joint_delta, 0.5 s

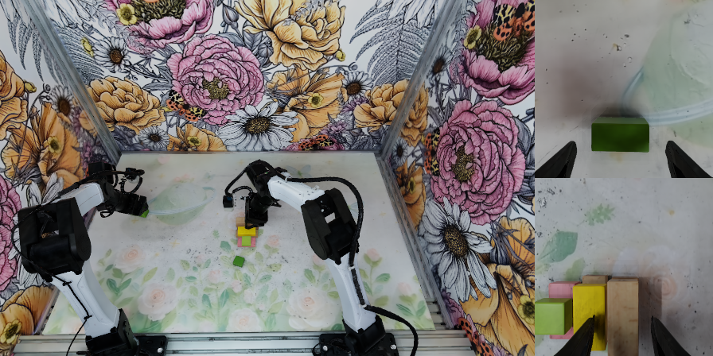R joints 31 130 102 -49 -21 -57, 382 -4 47, 0 41 -91, 100 0 0, 52. L joints 16 112 74 -29 11 26, 437 397 57, 44 -7 -90, -20 -98 -2, 82. Camera -139 -58 884, 65 -1 -76, -1 -100 0

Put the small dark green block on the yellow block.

R515421458503508532501 L500500500500500500501
